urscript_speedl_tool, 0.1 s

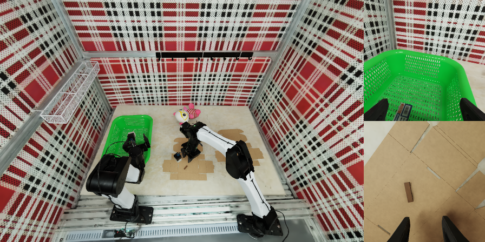R 48 813 416, -22 95 -21, -64 3 77, 37. L -253 723 497, -29 8 95, 95 -9 29, 87. Camera 855, 1 75 66, 100 -2 0

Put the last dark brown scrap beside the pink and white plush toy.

speedl(in_tool([0.006, -0.018, 0.088, 0.01, 0.03, -0.07]), a=5) # right
rq_move(145) # right
speedl(in_tool([0.000, 0.000, 0.000, 0.00, 0.00, 0.00]), a=5) # left
rq_move(0) # left
